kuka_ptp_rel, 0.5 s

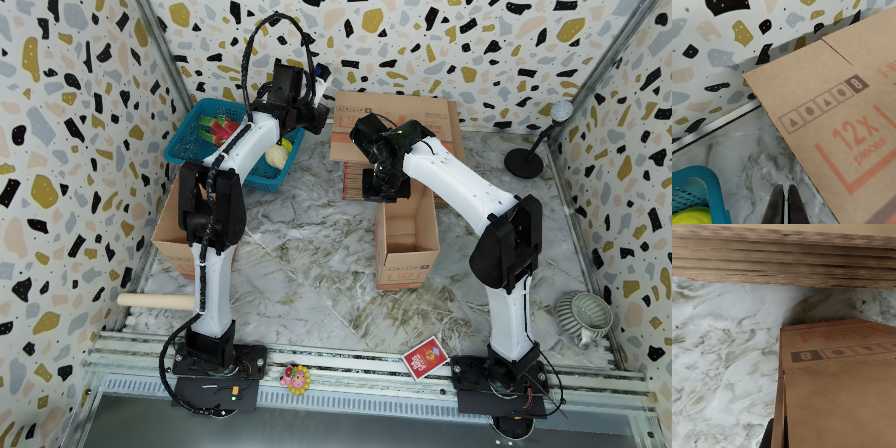R joints 41 121 116 -77 7 38, 354 -40 155, 21 0 -98, 1 -100 0, 3. L joints -15 125 112 -26 15 11, 577 113 206, 68 -44 -59, -55 -84 0, 0. Camera -146 49 859, 52 2 -86, 5 -100 1

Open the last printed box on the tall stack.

R: PTP_REL {A1 0.00, A2 -0.19, A3 -0.38, A4 0.63, A5 -0.06, A6 0.05}
R: GRIP(0.0)
